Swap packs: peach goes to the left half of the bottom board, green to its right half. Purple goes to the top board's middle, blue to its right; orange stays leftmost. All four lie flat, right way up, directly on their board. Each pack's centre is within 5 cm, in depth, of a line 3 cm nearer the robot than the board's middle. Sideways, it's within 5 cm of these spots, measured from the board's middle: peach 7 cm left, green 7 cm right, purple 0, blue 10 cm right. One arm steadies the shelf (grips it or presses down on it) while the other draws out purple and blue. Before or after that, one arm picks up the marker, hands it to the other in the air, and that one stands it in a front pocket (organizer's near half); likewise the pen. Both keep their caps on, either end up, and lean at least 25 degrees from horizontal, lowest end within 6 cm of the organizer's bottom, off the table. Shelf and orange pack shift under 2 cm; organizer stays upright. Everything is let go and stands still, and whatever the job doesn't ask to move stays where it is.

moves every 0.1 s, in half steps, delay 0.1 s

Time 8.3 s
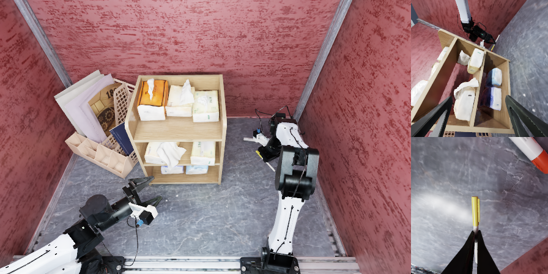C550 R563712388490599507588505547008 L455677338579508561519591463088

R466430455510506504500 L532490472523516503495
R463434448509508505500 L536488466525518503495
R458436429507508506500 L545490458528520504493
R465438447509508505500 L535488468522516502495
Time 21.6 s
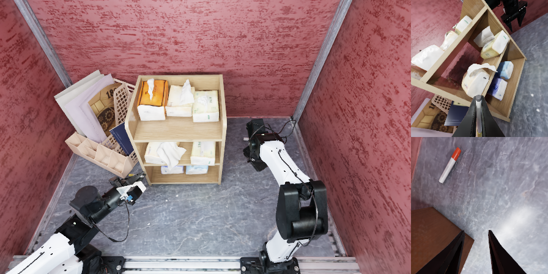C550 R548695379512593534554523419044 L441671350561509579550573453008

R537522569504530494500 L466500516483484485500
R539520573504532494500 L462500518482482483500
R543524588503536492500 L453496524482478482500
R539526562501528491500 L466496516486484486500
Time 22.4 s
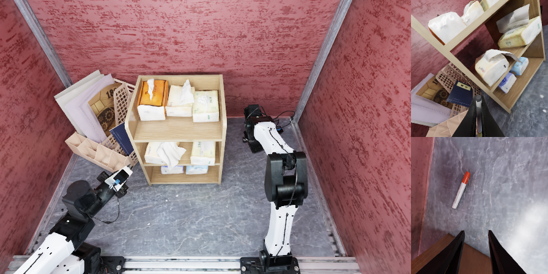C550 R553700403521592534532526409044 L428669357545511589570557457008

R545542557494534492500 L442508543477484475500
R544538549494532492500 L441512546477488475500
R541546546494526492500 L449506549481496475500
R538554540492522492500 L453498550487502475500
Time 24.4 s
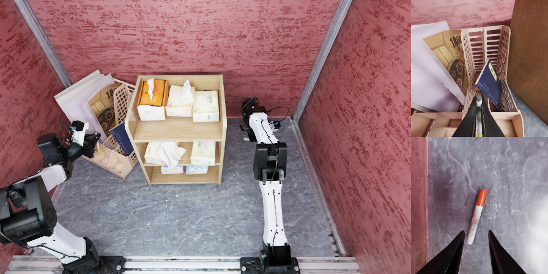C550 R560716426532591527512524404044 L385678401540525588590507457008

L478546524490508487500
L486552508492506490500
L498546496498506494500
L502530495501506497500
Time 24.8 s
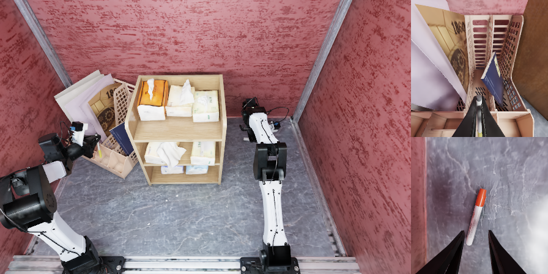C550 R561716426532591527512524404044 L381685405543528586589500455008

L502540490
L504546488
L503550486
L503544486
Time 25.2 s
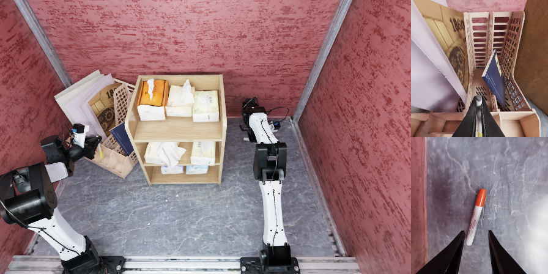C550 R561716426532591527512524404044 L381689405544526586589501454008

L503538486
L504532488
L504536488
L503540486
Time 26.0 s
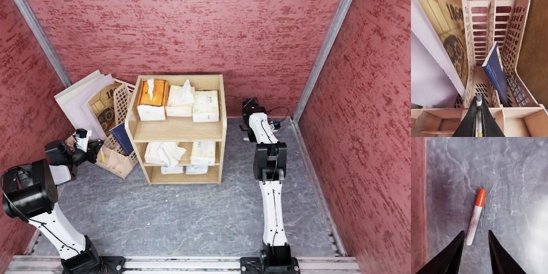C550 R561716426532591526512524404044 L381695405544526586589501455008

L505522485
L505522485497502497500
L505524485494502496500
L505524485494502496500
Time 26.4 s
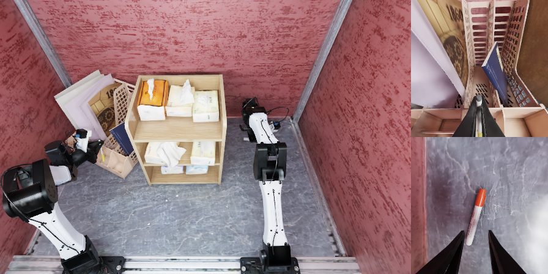C550 R561716426532591526512524404044 L381695405544526586589501454008

L502520490494502496500
L501514493
L503506497
L503504497
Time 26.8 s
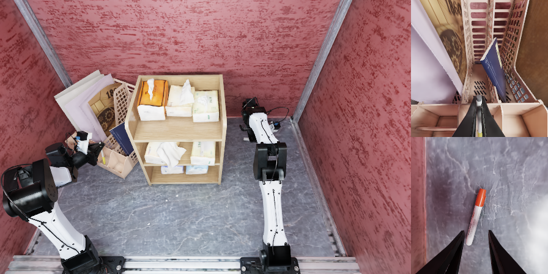C550 R561716426532591526512524404044 L381698404545526586589499454008

hold
hold
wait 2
R507514506 L500500500500500500538
R513528512 L499498498500500500538
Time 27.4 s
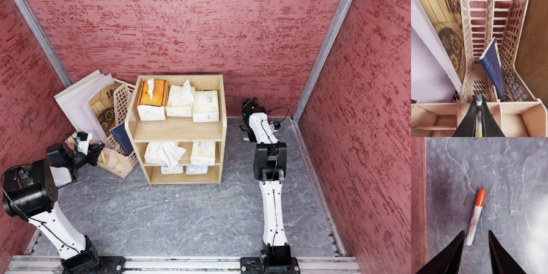C550 R561716426532591526512524404044 L382698403545527585589499454016

R517542519 L499498498500500500521
R523554523
R526554526
R525544529
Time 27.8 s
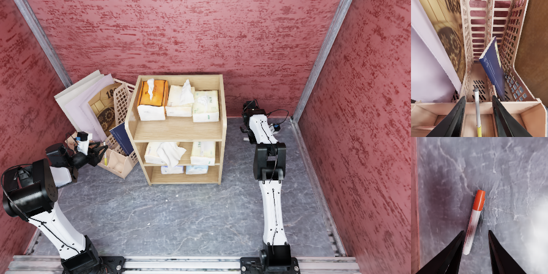C550 R562722427532591524511522403044 L382698403545527585589498454045

R516522528 L487478479
R507508523506498500500 L476460458
R504506516 L479456459
R503506512503498501495 L491440452508500508500
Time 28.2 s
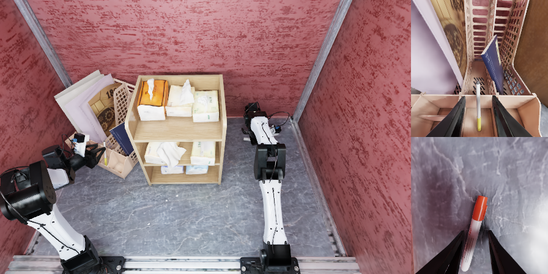C550 R565726429533591525511523403044 L379697400544528585589496455045

R503506512503498501495 L507442443508500508500
R502506510502498499492 L511446433506496508500
R503508507502498499492 L523446436509490511500
R504506505500498500492 L540452440512484514500
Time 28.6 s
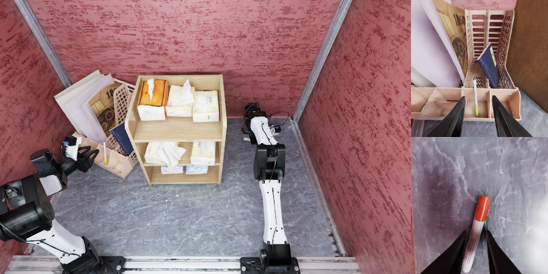C550 R564726430532591526511524403034 L379687389541526587591500458045

R503504503500500500492 L545464451511482515500
R503504501500500500492 L546462459513478516500
R501504497500500500492 L543454463514474518500
R499504498500500500492 L531460470513476516500
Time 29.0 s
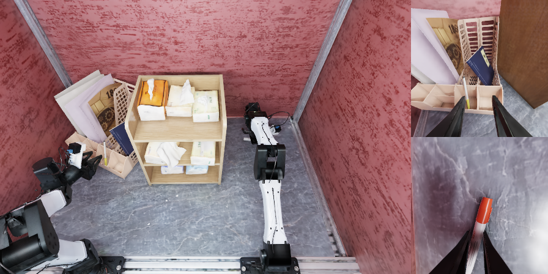C550 R565726431532591527511524404023 L389684379533525591593509464045

R498502496498500501492 L530460468515476515500
R498502494498500501492 L533470465512474514500
R498502494498500501492 L528484469506478510500
R498502494498500501495 L531478470510482513500
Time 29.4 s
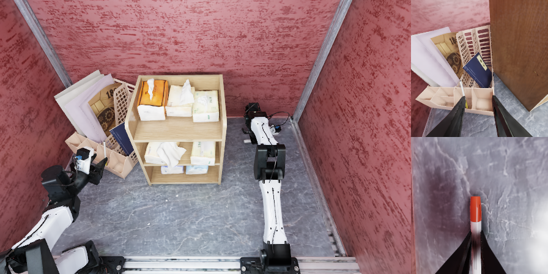C550 R565726431532591527511525404016 L398678372526519594593520470045

R498502494498500501495 L533482469509484518500
R498502494498500501506 L533490471507488517500
R498472486 L542488470512496523500
R498444475 L544492475512502530500
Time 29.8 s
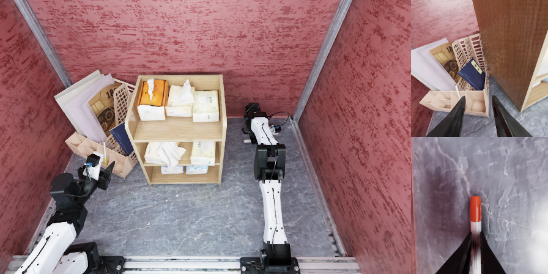C550 R565726431532591528511525404016 L405675367525516596592527472045

R498438475 L537498480511504528500
R494416466500496500500 L536494483511508528500
R494394466506494500500 L533492486514510529500
R493384468510492498500 L536492487513512527500
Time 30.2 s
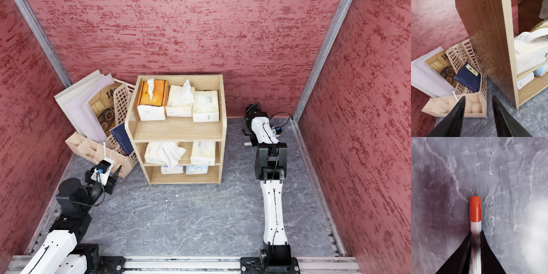C550 R565725424532593521512518402016 L413675363529515595586539468045

R486384467514486498500 L551490483517520530500
R481400458514480498500 L559490480518524534500
R475418445513476499500 L564488478521526535500
R472422449515472500500 L560488477523524534500
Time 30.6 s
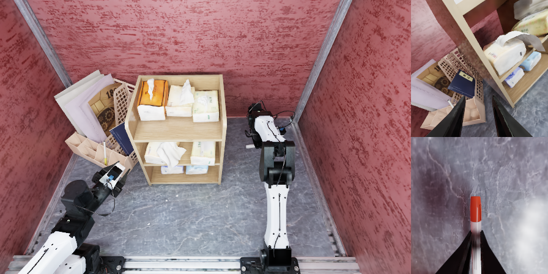C550 R564715413530593520517515403016 L423675360540514591575552459045

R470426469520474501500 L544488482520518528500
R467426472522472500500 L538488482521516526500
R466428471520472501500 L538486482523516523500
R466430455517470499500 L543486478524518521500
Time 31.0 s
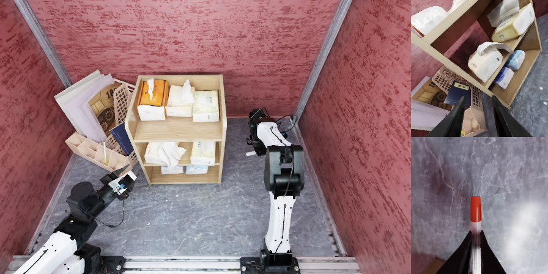C550 R561711400526594523528515405016 L431676356550514585560565454045

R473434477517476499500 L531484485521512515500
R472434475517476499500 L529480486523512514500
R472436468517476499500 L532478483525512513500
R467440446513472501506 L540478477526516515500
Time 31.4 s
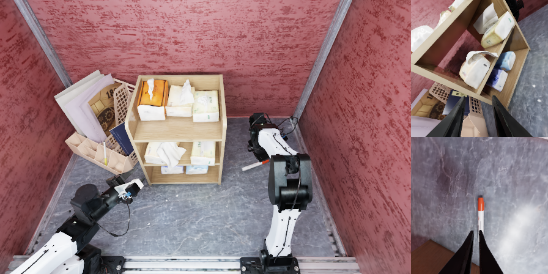C550 R557706390523594527540516410012 L438677353558514580548574452045

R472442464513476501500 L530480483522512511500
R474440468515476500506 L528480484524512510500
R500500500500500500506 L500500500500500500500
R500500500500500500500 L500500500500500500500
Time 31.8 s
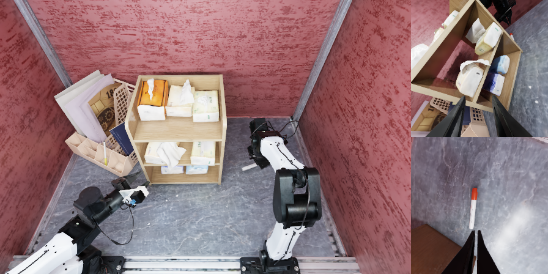C550 R555701382519593530547518414007 L442677350564513576540579453045

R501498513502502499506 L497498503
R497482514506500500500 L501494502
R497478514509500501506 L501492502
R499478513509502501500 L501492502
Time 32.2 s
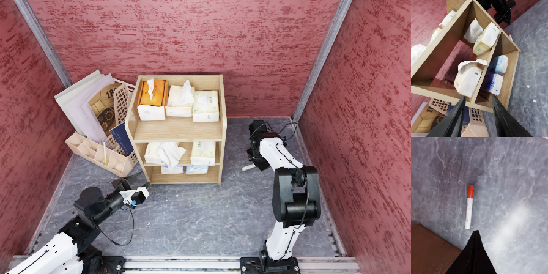C550 R555704381519594527548515413002 L443678349564514576539579452045

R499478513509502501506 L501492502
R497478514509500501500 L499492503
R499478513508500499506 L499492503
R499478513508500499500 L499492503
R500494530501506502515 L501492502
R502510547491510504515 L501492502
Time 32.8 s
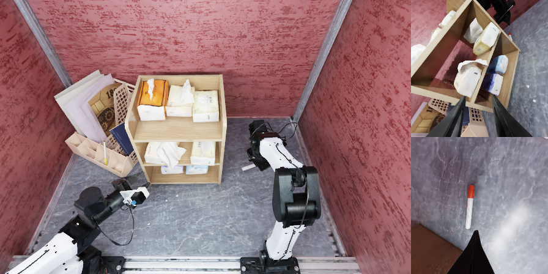C550 R555703381519594528547516413002 L443678349564514576539579452045

R502530553483512505530 L499492503
R503558533472510505521 L499492503
R506564508470510506511 L500492500
R505550502472510505500 L500492500
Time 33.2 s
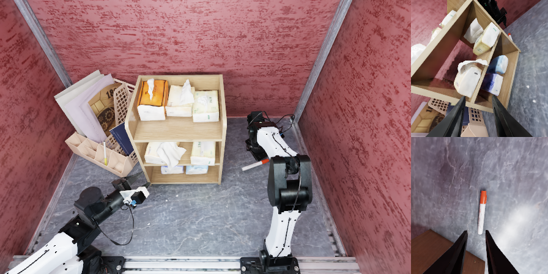C550 R554705392519595525544514411034 L443678349564514576540578452045

R503538503478508505500 L500494500
R501530497482506503500 L500494500
R502532490482506503511 L500494500
R503534492482506503511 L500494500
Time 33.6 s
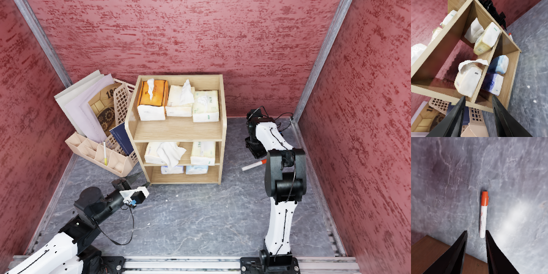C550 R554707395518597518541510409037 L442677350564513576540578453045

R504536498482506503506 L500496500
R504538498482506503500
R503538497482506503500
R503534492484504502500
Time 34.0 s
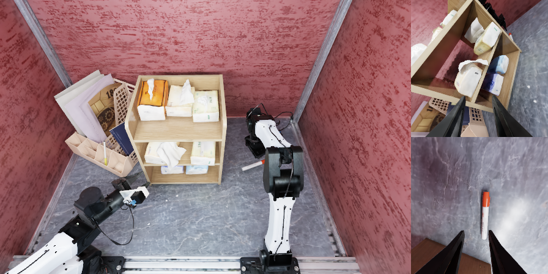C550 R554709397517597515539507408045 L442677350564513576540578453045

R504530488486504502500
R504528483487502501500
R505526485487502501500
R504526488487502501500
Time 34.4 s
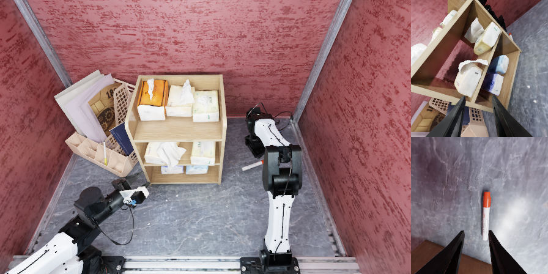C550 R554710397516598514538506408045 L442677350564513576540578453045

R504526488489502500500
R504522488489502500500
R502514490494502500500
R501506493
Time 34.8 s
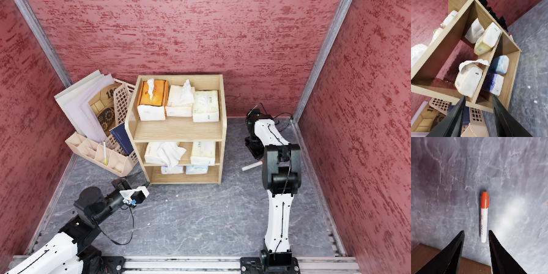C550 R555712396516598510538503407045 L442677350564513576540578453045

hold
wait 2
R502524490496500500500 L513500490506506504500
R507546480494502500500 L527498482512514508500
R511568478492504501500 L545496468521522515500
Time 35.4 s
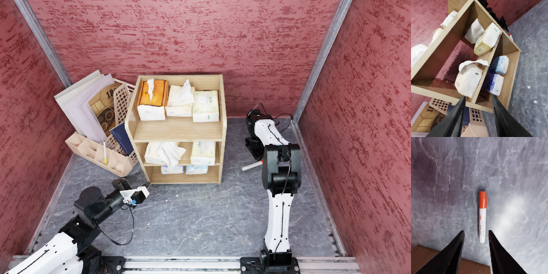C550 R555713395516598508537501407045 L443677349564513575540579453045

R514578486494504500500 L554496463529528518500
R512572504 L560500456533530521500
R511566511 L560508456535530522500
R505542513506500500500 L560512447537532522500
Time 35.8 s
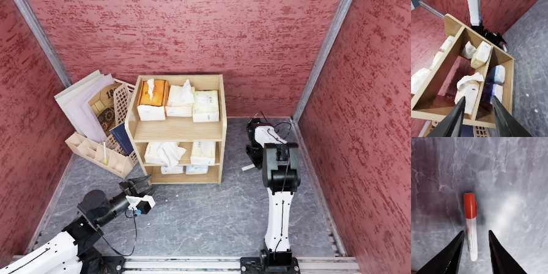C550 R557725391516599502535496407045 L452674343575508566528587458045

R503522512506498500500 L561516444537532522500
R501516508504498500495 L559520439538530519500
R501516508504498500495 L560520436537530515500
R502516506504498498492 L537520454529520512500
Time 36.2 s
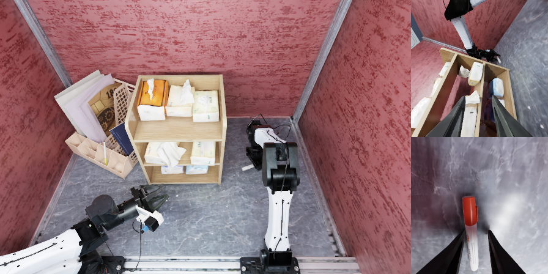C550 R557727392516599503535497406041 L465675332587505549512595471045

R502516504502498499492 L536516455530518509500
R503516501502498499492 L540516449531520507500
R504516498499500498492 L537516452526520506500
R505514496498498496492 L540520449527520508500
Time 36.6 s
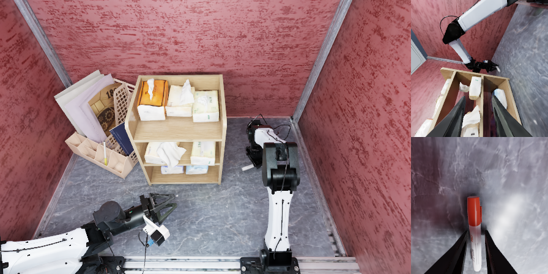C550 R557727393515599505535499406031 L472676325592503540506598480045

R506514493497500497492 L540516445531522507500
R506514489496500495492 L535512449528520504500
R506514489497500497492 L530510457525518503505
R504514490495500498492 L526502463524516501505
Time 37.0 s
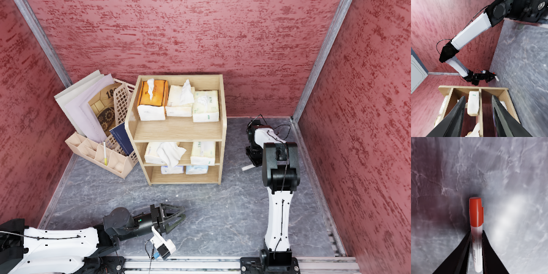C550 R557727394515599506535500406019 L479679317596503529500599490046

R502514490495500498492 L518500471520512501500
R502514490495500498493 L510498483513506501500
R503486481495500498495 L503494492510502498500
R504456472495500498495 L500498496506502500500
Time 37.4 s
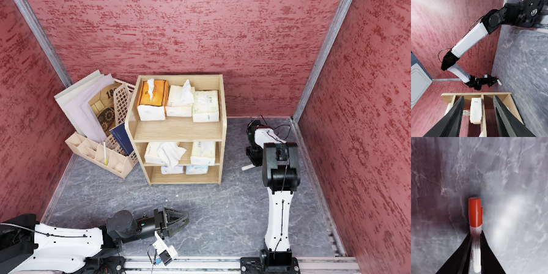C550 R557727394516599506535500406016 L482680314597502524499600497049

R504458472495500498506 L500500496
R499434461496496500500 L501504497
R496408454500492500500 L499504498
R493386451503488501500 L499504498
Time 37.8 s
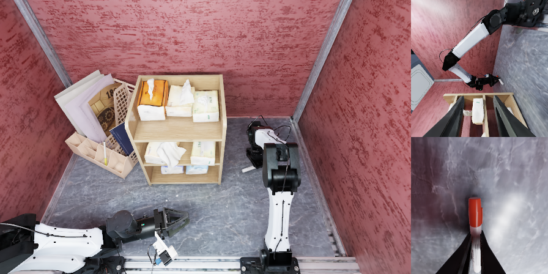C550 R557727390516599502535497407016 L482679314597501524499600499049

R483378449510478502500 L499504498
R476388443510472504500 L499504498
R472408432507466506500 L499506498
R465416432505464507500 L499504498
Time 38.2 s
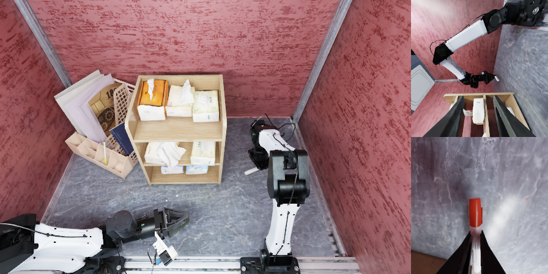C550 R557713379515599505544498410016 L482679314597501524499600500049

R459420432506460508500 L499504498
R456420436508460508500
R457420433508460510500
R458420431508460510500
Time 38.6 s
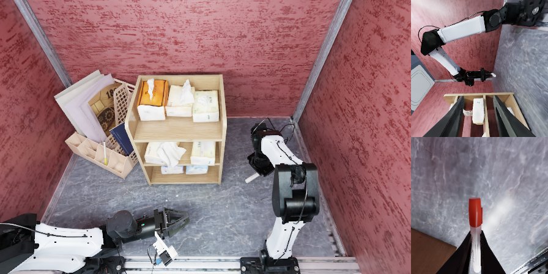C550 R553706369512599507557499418016 L482679314597501524499600500049

R460424430506460510500
R457426427506458510500
R452428427506458510500
R453434428506460508500
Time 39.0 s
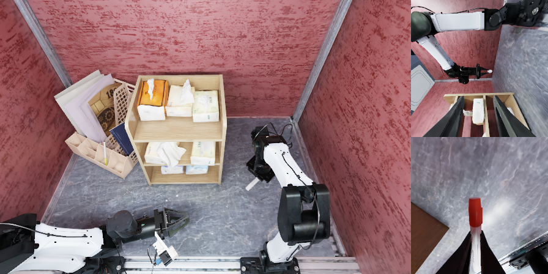C550 R549698359508599511570503429016 L482679313597501524499600500049

R448436431506458510500
R442440429505456511500
R446450438504462509500
R438452439504460509500
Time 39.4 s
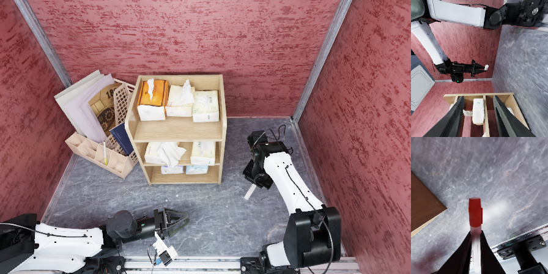C550 R542691349503599514583506444016 L482679313597501524499600500049

R433456441505460511500
R438460450505464511500
R433462452505464511500
R423466456505464511500
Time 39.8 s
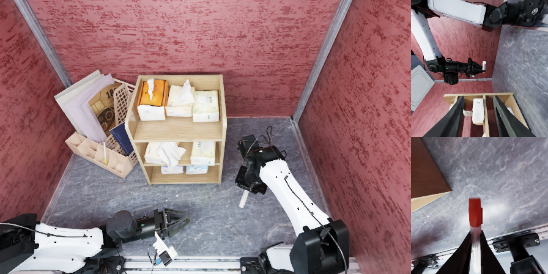C550 R534688342498599514592508460016 L482679313597501524499600500049

R428468461505466511500
R424468467507468512500
R421466472508468514500
R420466474508470514500
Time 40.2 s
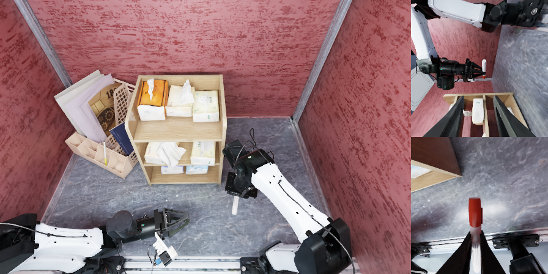C550 R521688336494599512598509481016 L482679313597501524499600499049

R414464479509470516500
R405464485509470518500
R409462488509472518500
R411462489510474520500
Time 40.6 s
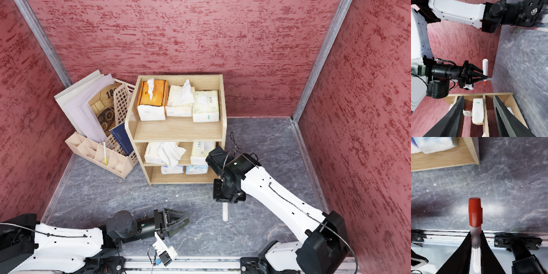C550 R511688333491599511599510497016 L482679313597501524499600499049

R419460492509476518500
R425460492508478518500
R432462493508480518500
R446462494507484517500
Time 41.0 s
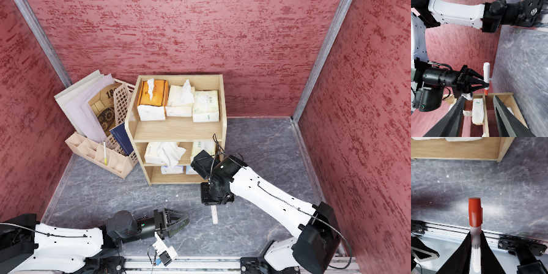C550 R502688331487599510599512509016 L482679313597501524499600499049

R450462495507486517500
R455460495507486517500
R456462494507486517500
R458462493507486517500
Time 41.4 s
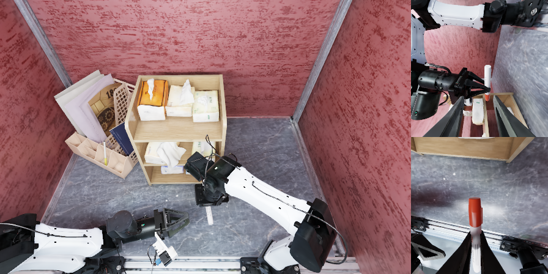C550 R497688330485598510598513514016 L482679313597501524499600499049

R459462495506486515500
R457460496506486515500
R460460497506488515500
R466460497506490515500
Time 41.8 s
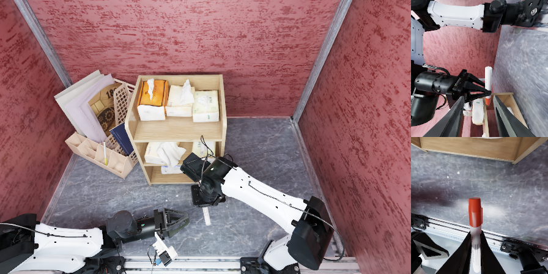C550 R494688329484598510597514519016 L482679313597501524499600499049

R474462495506492515500
R477462497506494515500
R477462497506494515500
R477462497506494515500
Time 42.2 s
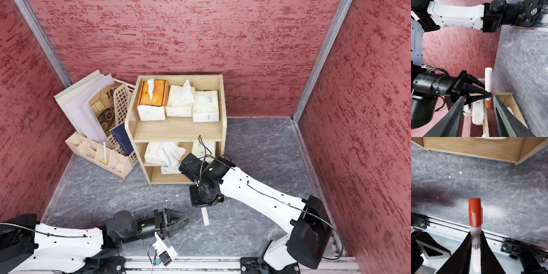C550 R493687329484598510597514520016 L482679313597501524499600499049

R481466497505494513500
R488472498504496509500
R497482497502498506500
R499490498
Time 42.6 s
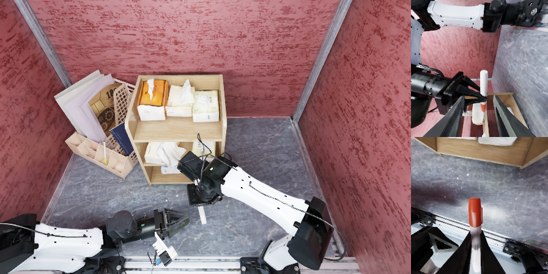C550 R490684329479597511596518522016 L482679313597501524499600499049

hold
hold
hold
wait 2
L517502504
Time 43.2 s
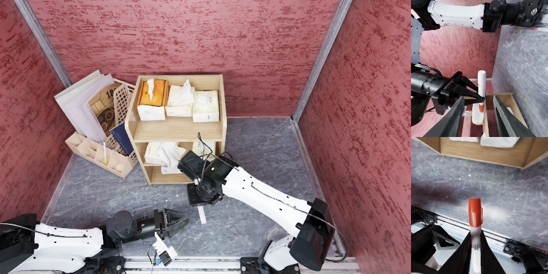C550 R490683329478597512595519523016 L482679313597501524499600499049

L531504507
L546504511
L552486515504498494500
L548470517506496489500
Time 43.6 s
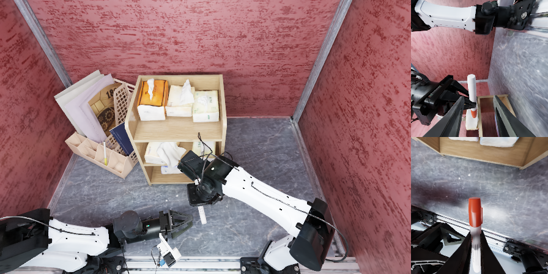C550 R490683329478597511596519523016 L486684313597507522494600497049

L534468514505496487500
L529472514504496490500
L525478513505496491500
L529480514503496492500
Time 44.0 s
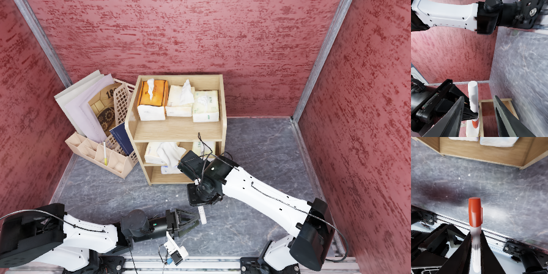C550 R490683329478597511596519523016 L490683314597505522495600498049

L527482513503496492500
L527482513503496492500
L527482513503496492500
L522482512503496492500
